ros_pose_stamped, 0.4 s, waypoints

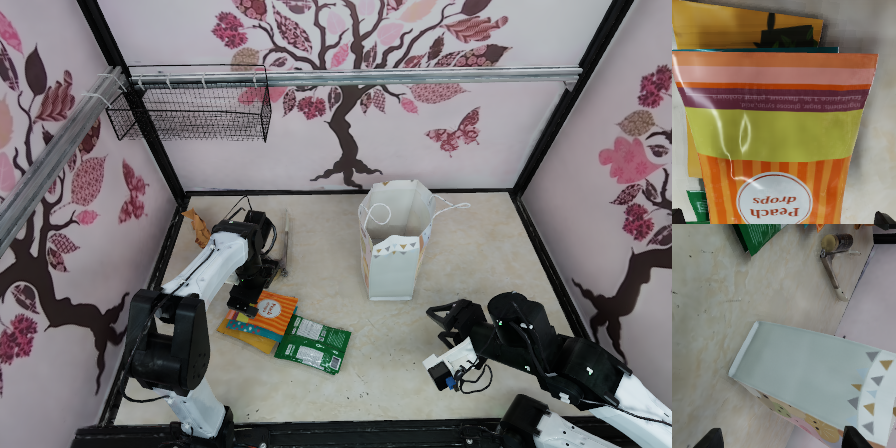R 167 -143 223, 57 55 -62, 44 43 79, 61. L 299 243 106, 0 1 -100, 95 -32 0, 93. Camera -129 63 884, 64 -1 -76, -2 -100 0
right_pose: {position: {x: 0.1666, y: -0.1428, z: 0.2225}, orientation: {x: 0.352, y: 0.827, z: 0.403, w: 0.172}}
right_gripper: {position: 0.0608}
left_pose: {position: {x: 0.2988, y: 0.2434, z: 0.1059}, orientation: {x: -0.812, y: -0.583, z: -0.002, w: 0.002}}
left_gripper: {position: 0.0927}

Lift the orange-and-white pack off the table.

right_pose: {position: {x: 0.1665, y: -0.1427, z: 0.2225}, orientation: {x: 0.351, y: 0.827, z: 0.404, w: 0.172}}
right_gripper: {position: 0.0620}
left_pose: {position: {x: 0.2969, y: 0.2403, z: 0.0897}, orientation: {x: -0.812, y: -0.584, z: -0.002, w: 0.003}}
left_gripper: {position: 0.0938}
